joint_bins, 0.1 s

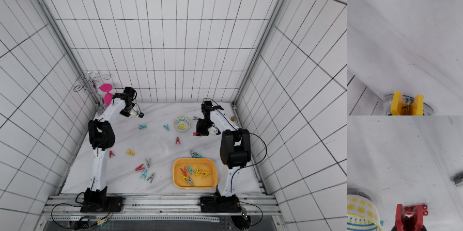R joints 6 109 87 -61 -16 104, 376 -217 102, 8 28 -96, -99 12 -5, 16. L joints -10 141 134 -63 -18 102, 556 263 98, 37 25 -89, -89 36 -27, 17. Camera -134 -63 887, 64 0 -77, 0 -100 0

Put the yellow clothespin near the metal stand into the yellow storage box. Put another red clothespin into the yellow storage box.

129 121 123 128 129 129 0 126 123 124 126 128 124 0
